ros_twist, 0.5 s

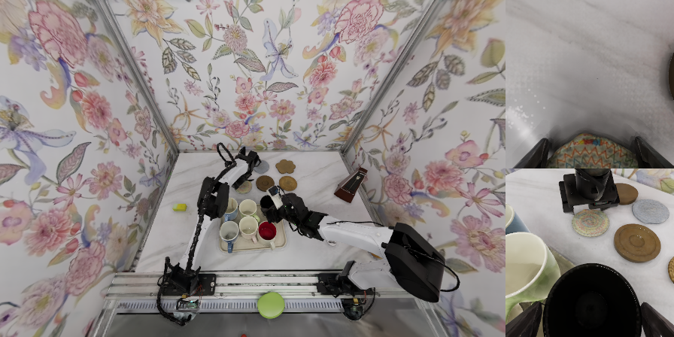R 296 -26 107, 64 50 -58, 62 -79 0, 94. L 494 145 14, 26 32 -91, 78 -62 0, 77. Camera -62 60 793, 64 0 -77, 0 -100 0

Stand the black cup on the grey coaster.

right_twist: {linear: {x: 0.008, y: 0.010, z: -0.020}, angular: {x: 0.00, y: 0.00, z: 0.00}}
right_gripper: {position: 0.095}
left_twist: {linear: {x: 0.000, y: 0.000, z: 0.000}, angular: {x: 0.00, y: 0.00, z: 0.00}}
left_gripper: {position: 0.078}
